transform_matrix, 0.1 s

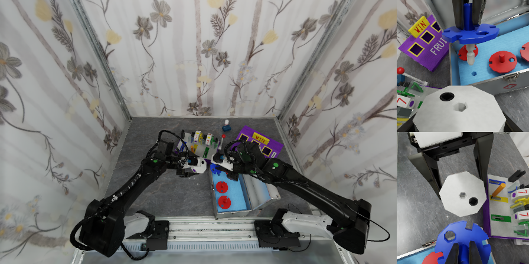R 207 -24 249, 33 70 -64, 94 -24 22, 12. L 238 73 206, 14 -87 -48, -93 5 -37, 75. Camera -127 73 901, 63 -1 -77, -1 -100 1
right matrix: 0.004 0.945 0.327 0.207 0.675 -0.244 0.696 -0.024 0.737 0.218 -0.639 0.249; gripper: 0.012
left matrix: -0.344 -0.928 0.141 0.238 -0.496 0.052 -0.867 0.073 0.797 -0.369 -0.478 0.206; gripper: 0.075

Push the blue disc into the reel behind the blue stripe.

right matrix: -0.266 0.925 0.270 0.205 0.541 -0.089 0.836 -0.009 0.798 0.369 -0.477 0.274; gripper: 0.000
left matrix: -0.344 -0.928 0.141 0.238 -0.496 0.052 -0.867 0.073 0.797 -0.368 -0.478 0.206; gripper: 0.034
